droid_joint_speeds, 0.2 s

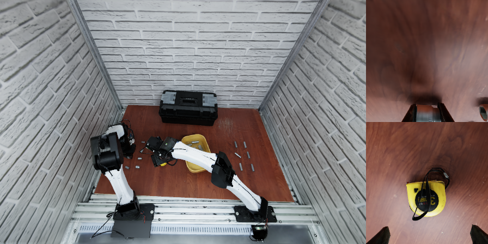R joints 64 143 136 -68 8 37, 260 175 82, 23 17 -96, 44 -90 -5, 86. L joints 17 115 76 -61 -3 18, 301 406 18, -19 1 -98, -3 -100 0, 24. Camera -113 66 891, 63 0 -78, 1 -100 1

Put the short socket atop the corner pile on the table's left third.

[0.02, 0.07, 0.01, 0.03, 0.02, 0.07, 0.08, 0.00, 0.00, 0.00, 0.00, 0.00, 0.00, 0.57]
